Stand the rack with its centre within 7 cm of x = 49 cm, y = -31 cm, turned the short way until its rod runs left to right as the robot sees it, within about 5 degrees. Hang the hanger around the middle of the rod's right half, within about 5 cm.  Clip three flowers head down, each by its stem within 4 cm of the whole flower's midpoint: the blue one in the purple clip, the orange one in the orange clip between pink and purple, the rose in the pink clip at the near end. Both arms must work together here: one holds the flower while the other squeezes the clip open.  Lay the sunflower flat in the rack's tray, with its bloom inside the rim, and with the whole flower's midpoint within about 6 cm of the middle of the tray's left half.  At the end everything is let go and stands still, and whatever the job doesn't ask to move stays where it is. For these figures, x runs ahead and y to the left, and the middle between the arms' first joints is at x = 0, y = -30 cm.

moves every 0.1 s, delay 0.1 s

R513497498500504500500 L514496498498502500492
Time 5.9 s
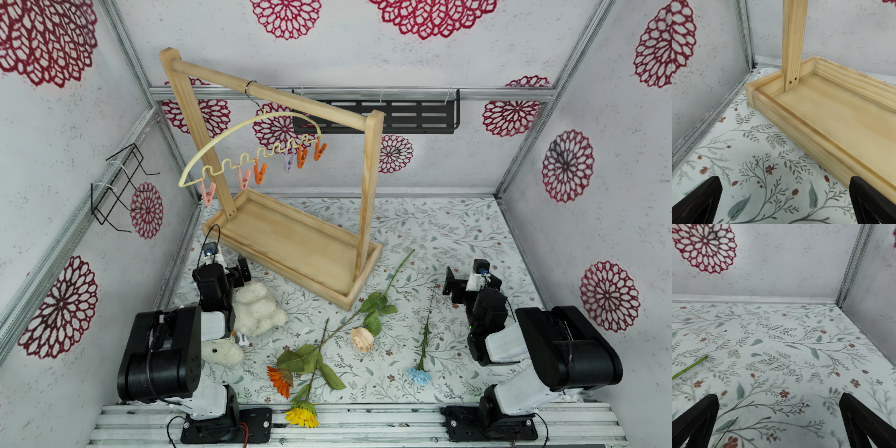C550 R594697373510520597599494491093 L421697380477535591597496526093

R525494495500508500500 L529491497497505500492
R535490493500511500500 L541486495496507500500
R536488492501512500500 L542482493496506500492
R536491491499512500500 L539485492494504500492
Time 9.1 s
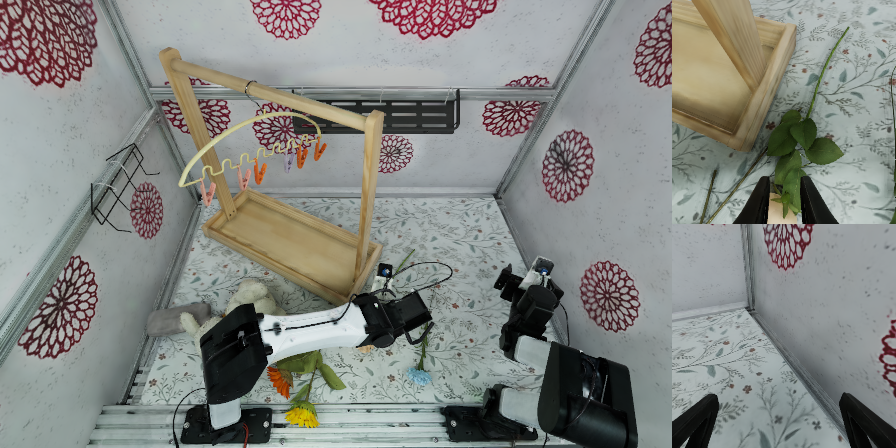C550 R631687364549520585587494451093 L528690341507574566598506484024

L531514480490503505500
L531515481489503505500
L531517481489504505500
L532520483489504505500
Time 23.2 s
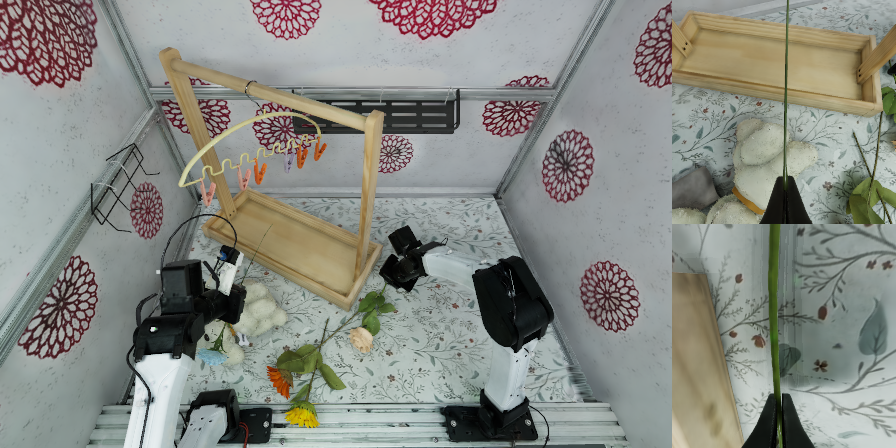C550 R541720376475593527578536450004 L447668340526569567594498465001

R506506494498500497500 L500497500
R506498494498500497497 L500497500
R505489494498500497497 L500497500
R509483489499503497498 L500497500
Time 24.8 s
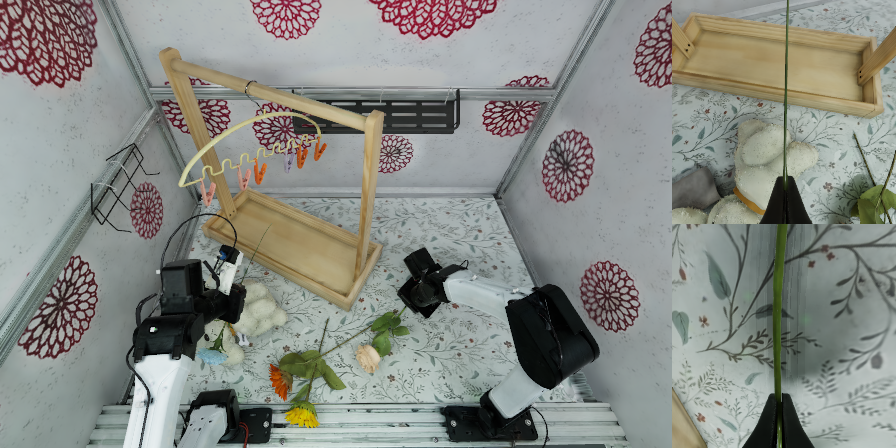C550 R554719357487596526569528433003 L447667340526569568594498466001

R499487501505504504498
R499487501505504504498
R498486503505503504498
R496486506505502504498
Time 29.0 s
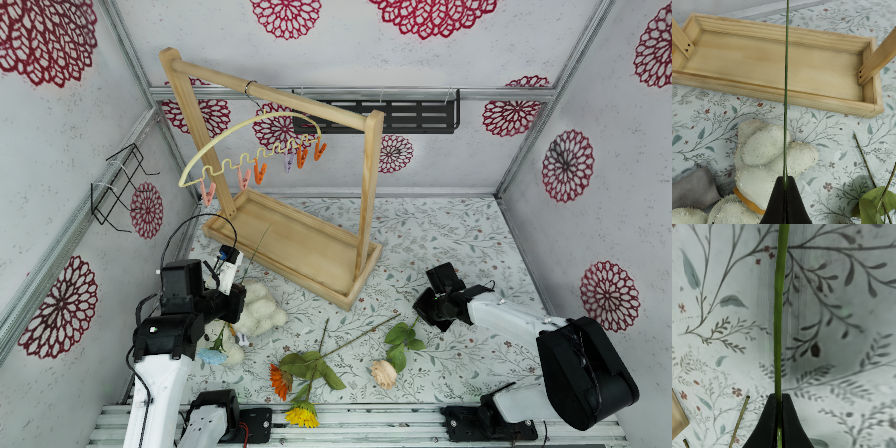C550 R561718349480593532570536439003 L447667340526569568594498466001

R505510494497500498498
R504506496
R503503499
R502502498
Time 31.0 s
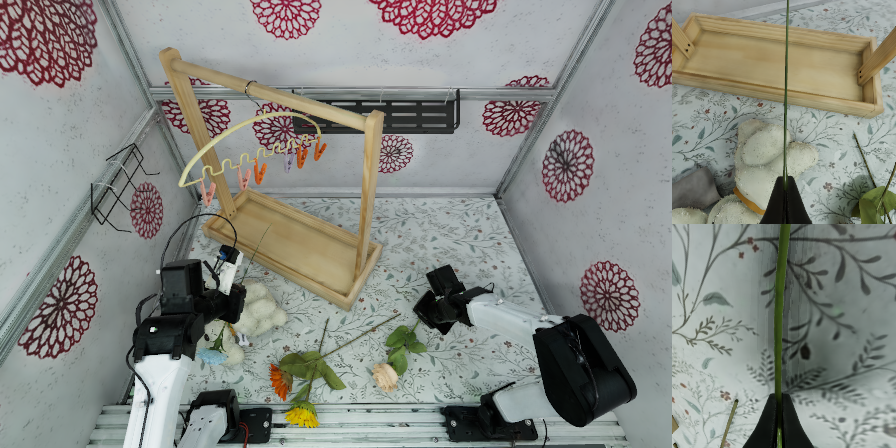C550 R562721347481594530571534438007 L447667340526569568594498466001

R501487497500500501519
R501472496
R502456493
R500441497504499504500
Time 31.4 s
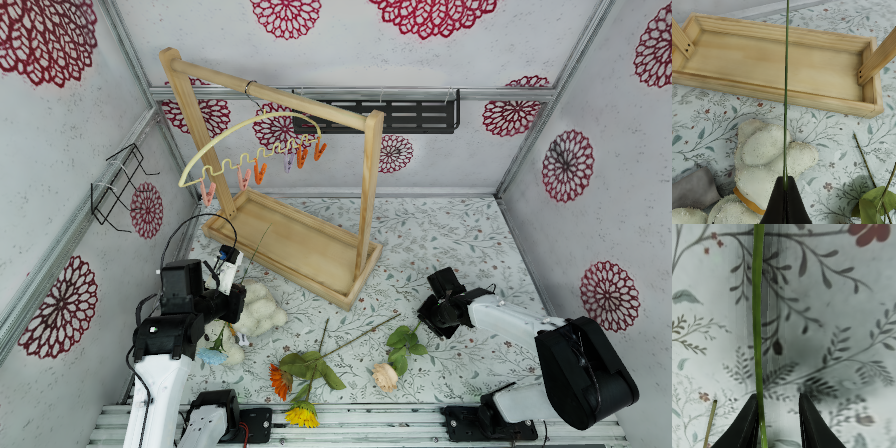C550 R566721343486596526572528436030 L447667340526569568594498466001

R489434501508495503500
R481437498508492501500
R468455496509487498500
R458470497511483496500
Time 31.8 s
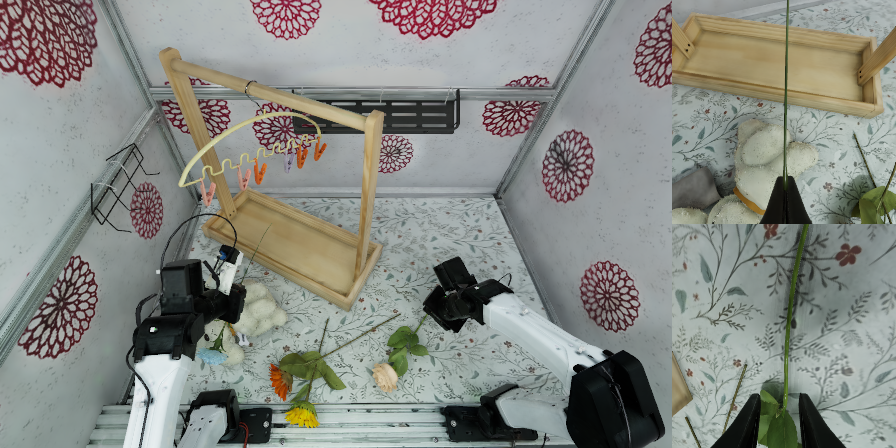C550 R564705343486594530575530441030 L447667340526569568594498466001

R453480500513482495506
R451481507515483495506
R462480513513490499500
R459478517514490501500
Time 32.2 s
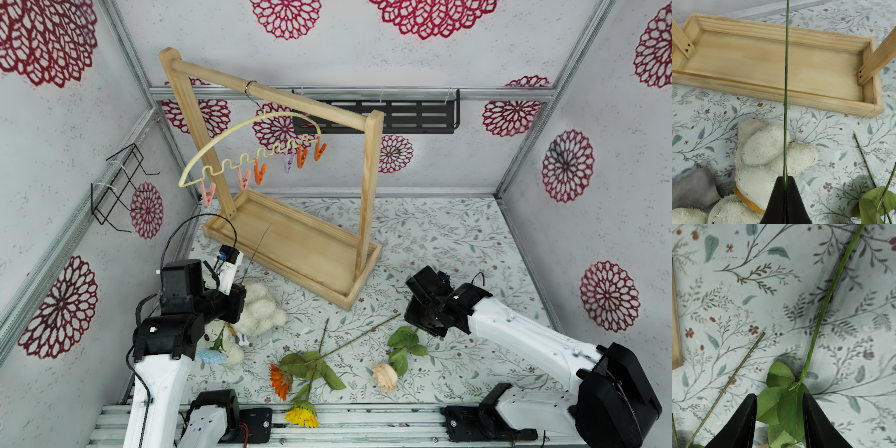C550 R552703339491594533589523461035 L447667340526569568594498466001

R454478518514488502500
R457479516512489503500
R452479516512486503505
R450479517512484502505
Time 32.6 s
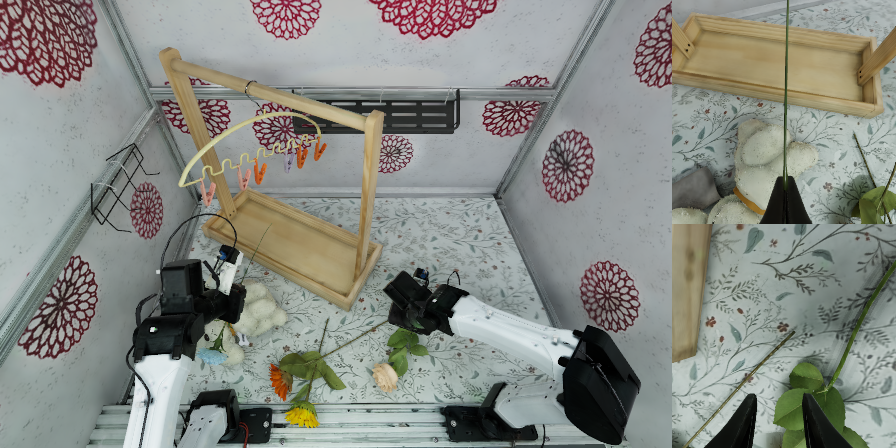C550 R544703340493592539595519473036 L447667340526569568594498466001

R453479515510486503500
R450480516510484503500
R448480518510483502500
R452480516509484503500
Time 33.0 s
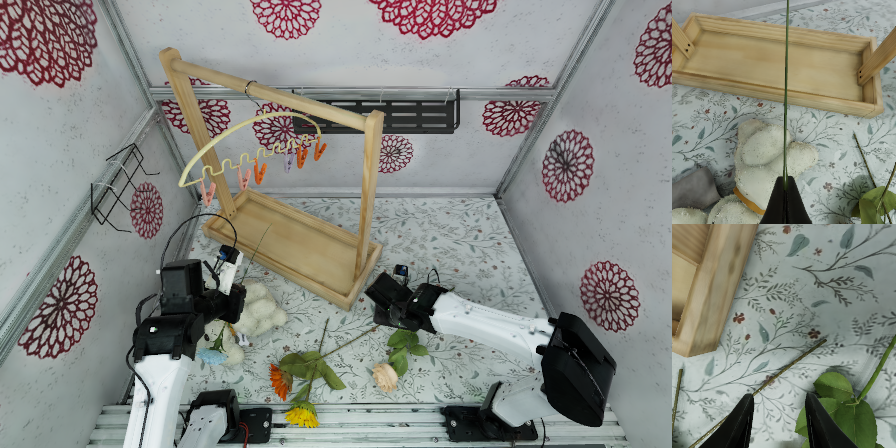C550 R534703343493590543598514488039 L447667340526569568594498466001

R449481517508483504506
R448481518507481503506
R451481517506483504500
R447482517506481504500
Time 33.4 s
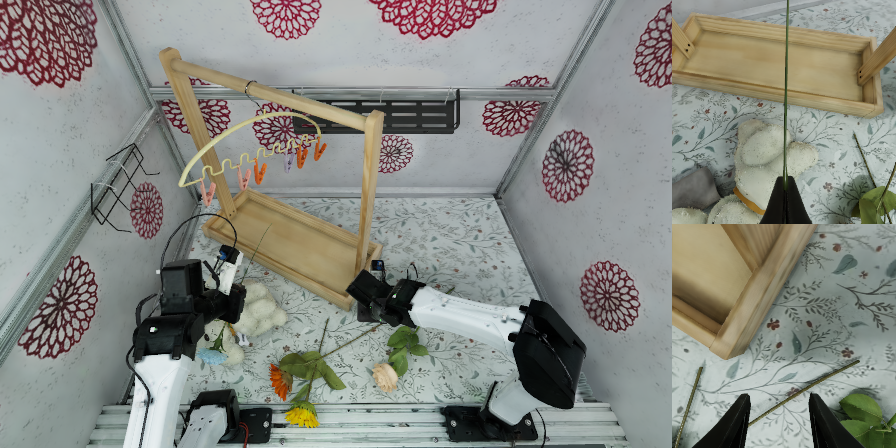C550 R523703347491589545600508504045 L447667340526569568594498466001

R447482518506479504500
R451482516505482505500
R448483517504480505505
R446483517503477505505
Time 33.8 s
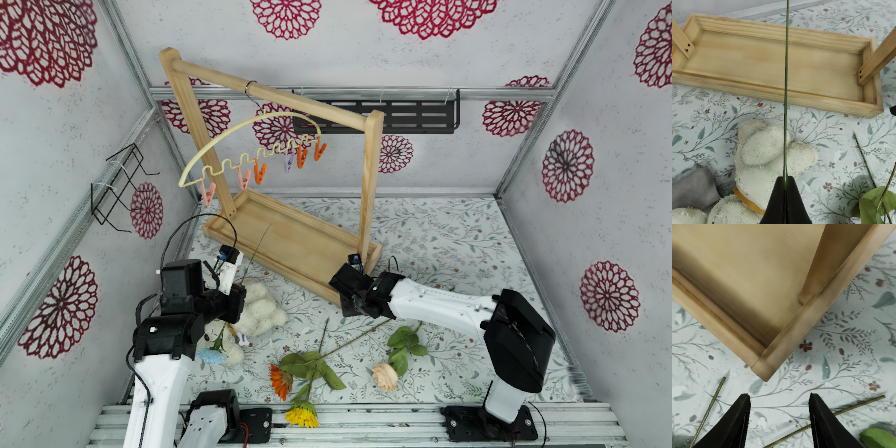C550 R513703352488588546598503520046 L447667340526569568594498466001

R450483514503480506500
R450485515502478506500
R449485517502476506500
R453483516502480507500
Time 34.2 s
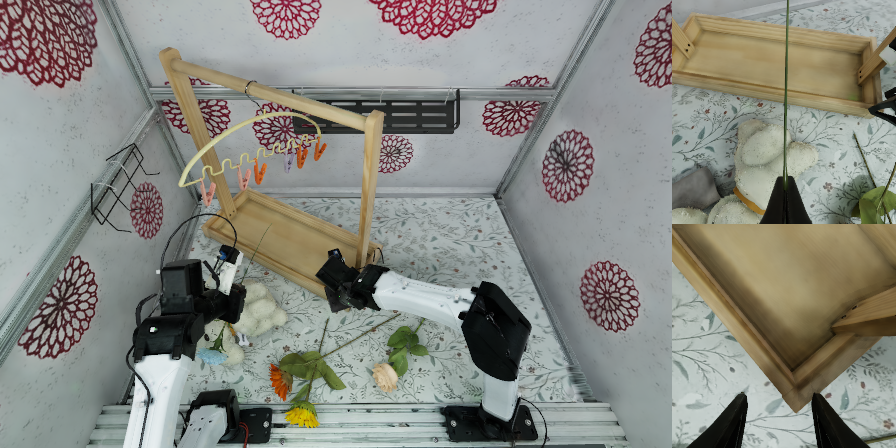C550 R503704357483588545593499537049 L447667340526569568594498466001

R452484517501478507500
R452484520501476507500
R458483518501480508500
R458484518501478507500
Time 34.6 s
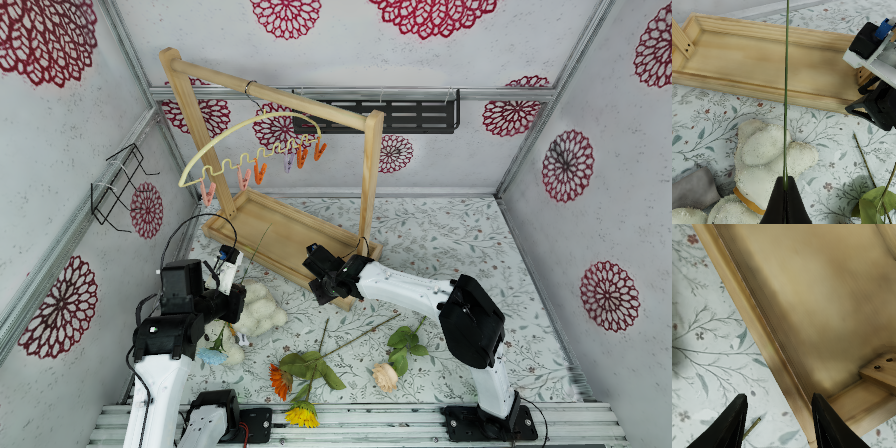C550 R492704363476588541584498554049 L447667340526569568594498466001

R457484517501476507500
R460482515501480508500
R463484514501480508500
R467485511500480508500
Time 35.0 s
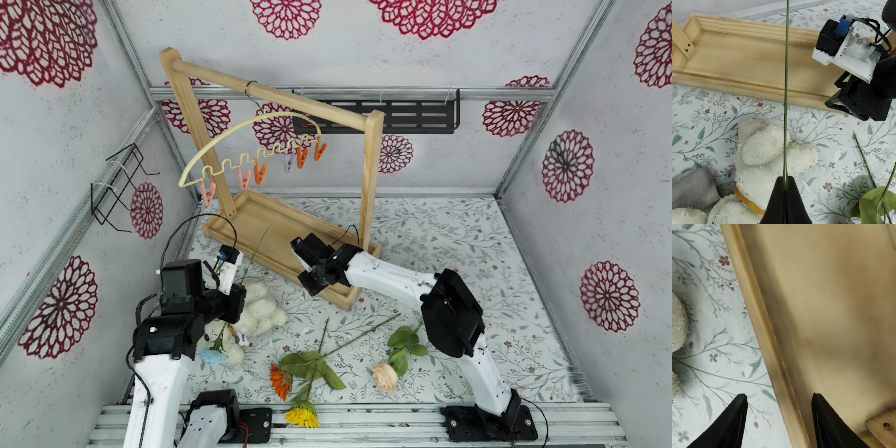C550 R484704369469588537574497568049 L447667340526569568594498466001

R464483514501480509500
R471483510501484509500
R474483507500486508500
R475482505500487508500
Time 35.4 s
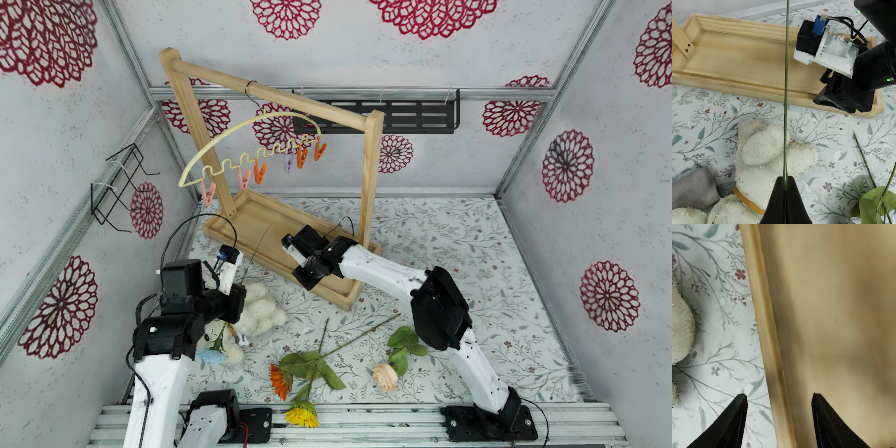C550 R479705373465587533564497577049 L447667340526569568594498466001

R473482506501487509500
R477483505500488509500
R478484505500489509500
R478483506500490509500
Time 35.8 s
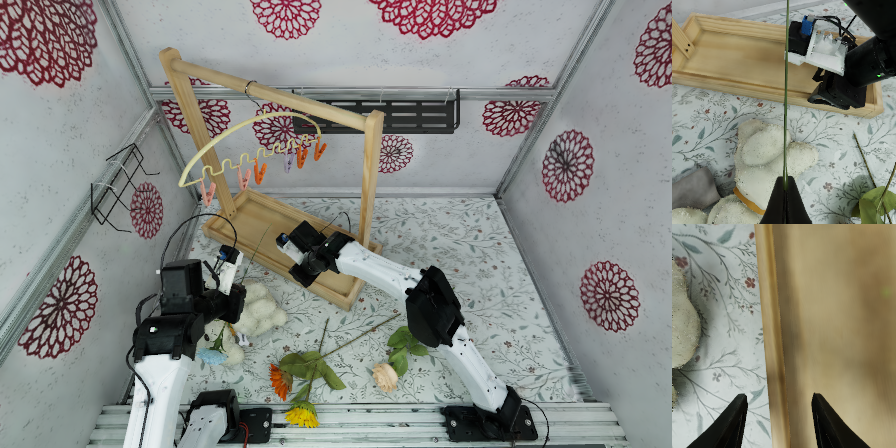C550 R475705375462587530557496582049 L447667340526569568594498466001

R478482506500490509500
R479482504500491509500
R482483501500492509500
R484483499499494509500
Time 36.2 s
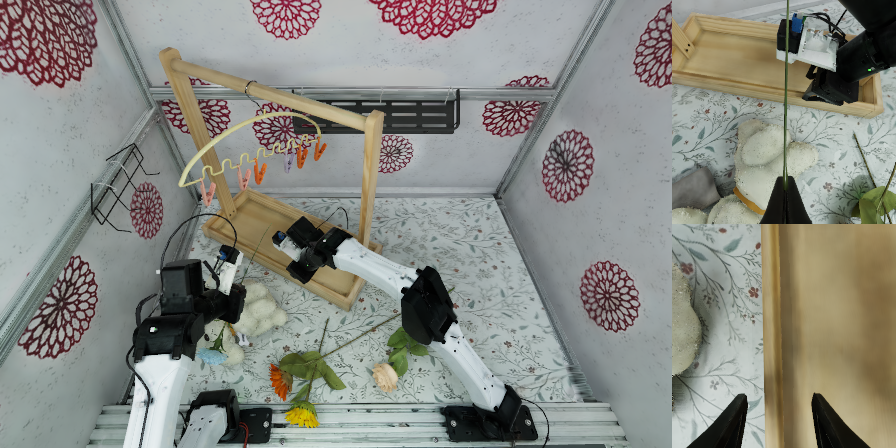C550 R473705377460587528552496585049 L447667340526569568594498466001

R485483499499495509500
R485483500500496509500
R485482501500496509500
R485482501500496509500
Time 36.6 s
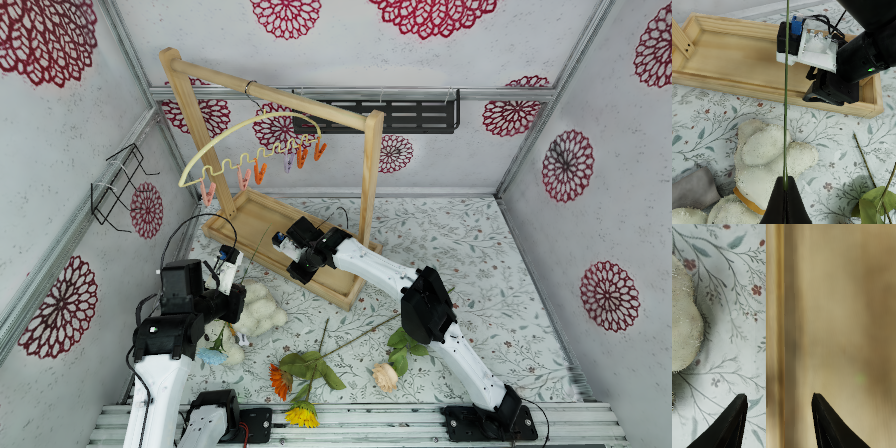C550 R473705377459587527550497586049 L447667340526569568594498466001

R486483501500497509500
R489488501500498507500
R493494500500499504500
R496495500
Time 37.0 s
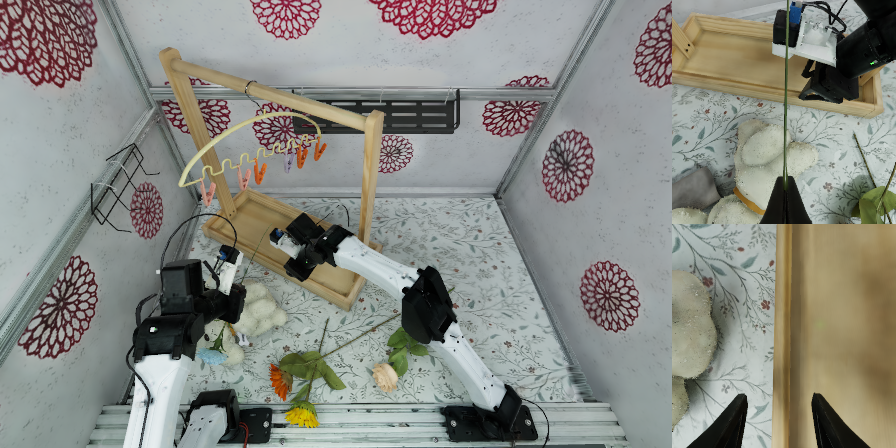C550 R470702377453585526548500588049 L447667340526569568594498466001

R498496501
R499498501
R499498501
hold
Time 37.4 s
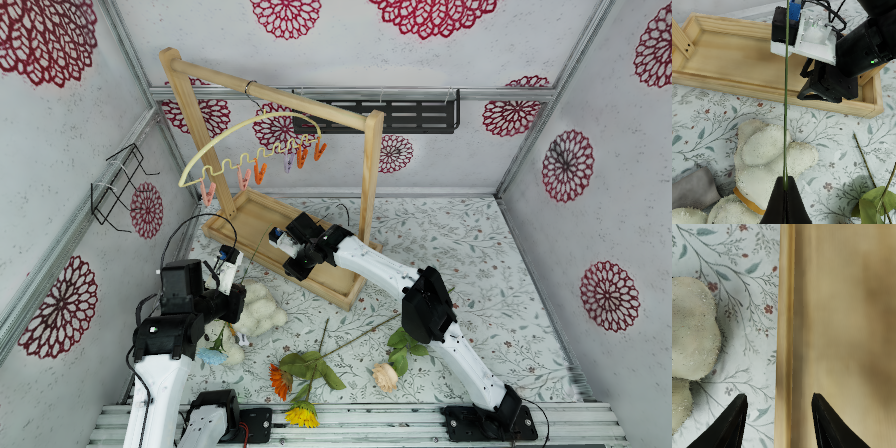C550 R469701377452584526548501588049 L447667340526569568594498466001

hold
R501502499
R501503499
R501503499
R501515501
R500526502
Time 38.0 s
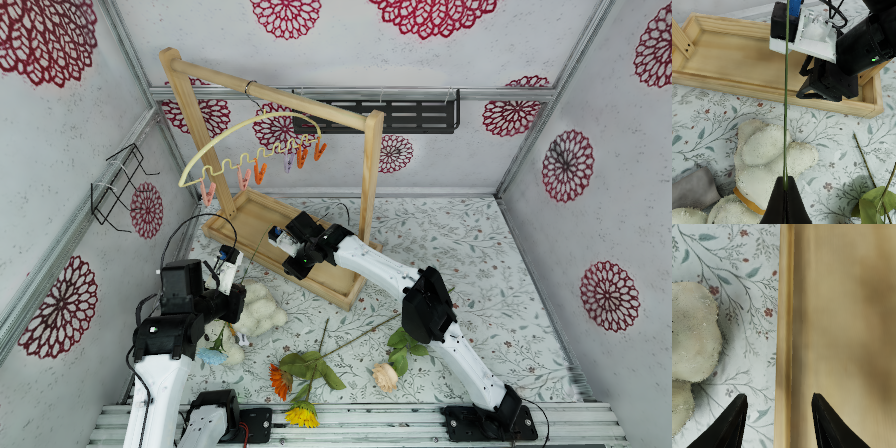C550 R469700377451583526548500588049 L447667340526569568594498466001

R500529502
R500529502
R499525503
R500523503
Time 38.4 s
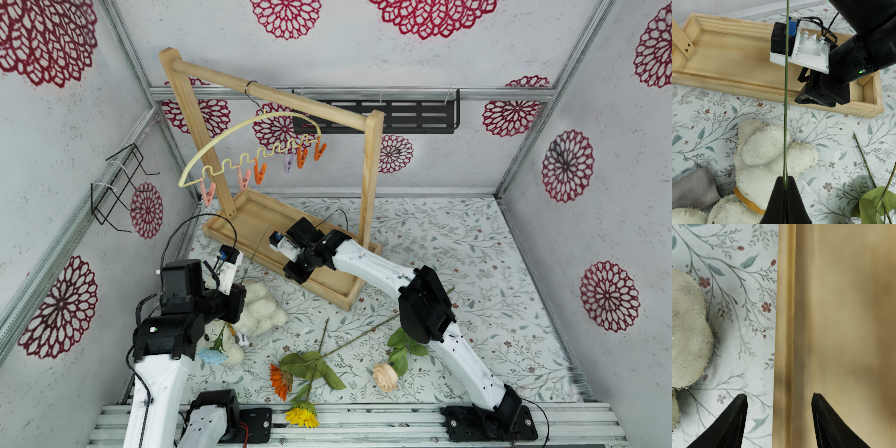C550 R469706378452584526548501588049 L447667340526569568594498466001

R500521503
R500519502
R501517502
R502517501
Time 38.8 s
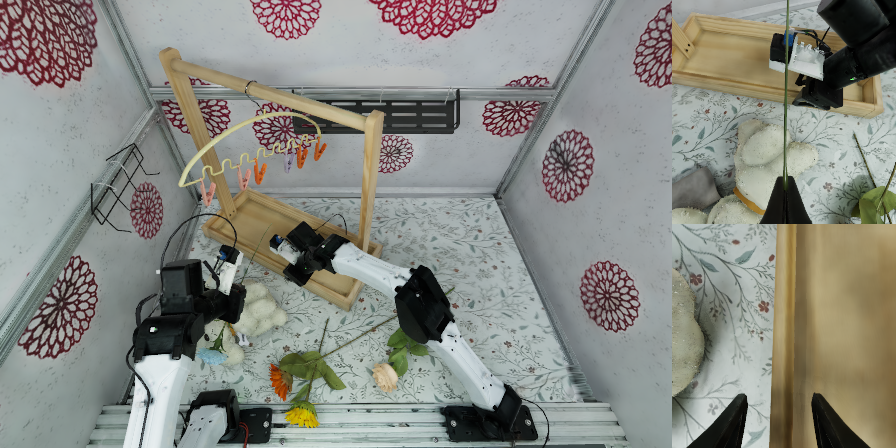C550 R468711378451583526548501588049 L447667340526569568594498466001

R503518500
R503519500
R504518500
R503514500
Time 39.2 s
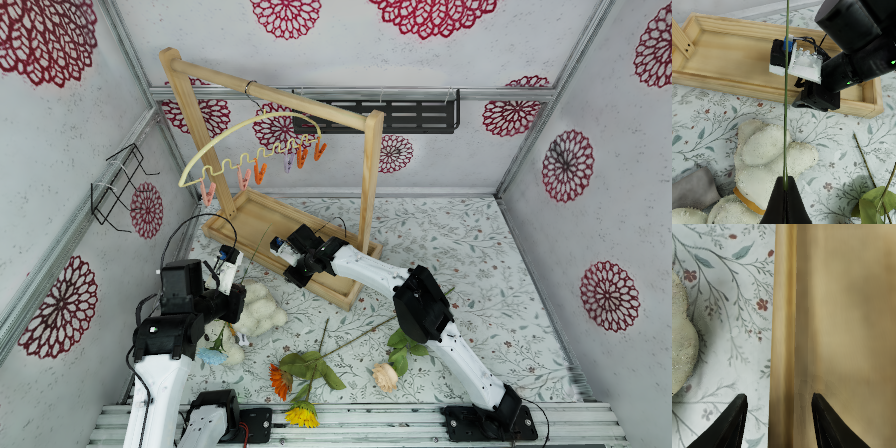C550 R468713378451583526548501588049 L447667340526569568594498466001

R503511500
R503509500499500499479
R504510499499500499479
R504510499499500498488
